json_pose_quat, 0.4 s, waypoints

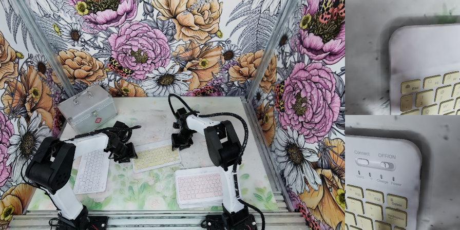R 350 -92 20, -9 32 -94, 22 -92 -33, 40. L 295 136 20, 7 -33 -94, 23 -91 34, 40. Camera -147 -66 877, 65 0 -76, -1 -100 0
{"right": {"position": [0.350, -0.092, 0.020], "rotation": [0.166, -0.978, -0.119, 0.028], "gripper": 0.040}, "left": {"position": [0.295, 0.136, 0.020], "rotation": [0.172, 0.977, 0.122, 0.016], "gripper": 0.040}}

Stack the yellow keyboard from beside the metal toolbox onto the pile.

{"right": {"position": [0.350, -0.090, 0.020], "rotation": [0.166, -0.979, -0.119, 0.028]}, "left": {"position": [0.297, 0.132, 0.020], "rotation": [0.170, 0.978, 0.120, 0.011]}}
